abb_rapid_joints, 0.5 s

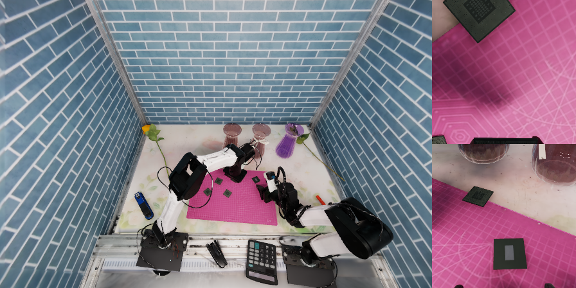R joints 30 84 12 44 0 0, 293 -134 56, 76 45 -47, 51 -86 -1, 55. L joints -43 122 95 -57 0 -13, 314 11 50, 8 -7 -99, -51 -86 2, 35. Camera -149 59 887, 63 7 -77, 10 -99 0
T_ROB_R: MoveAbsJ [30.2,84.0,12.0,44.3,-0.1,0.0], vmax, fine, tool0;
T_ROB_R: g_MoveTo 55.2;
T_ROB_L: MoveAbsJ [-43.3,121.7,95.1,-57.4,0.1,-12.8], vmax, fine, tool0;
T_ROB_L: g_MoveTo 35.1;

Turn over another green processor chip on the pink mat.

T_ROB_R: MoveAbsJ [29.2,89.9,12.5,48.8,-0.8,-0.2], vmax, fine, tool0;
T_ROB_R: g_MoveTo 55.9;
T_ROB_L: MoveAbsJ [-42.6,126.7,95.7,-60.7,-0.3,-14.3], vmax, fine, tool0;
T_ROB_L: g_MoveTo 0.0;
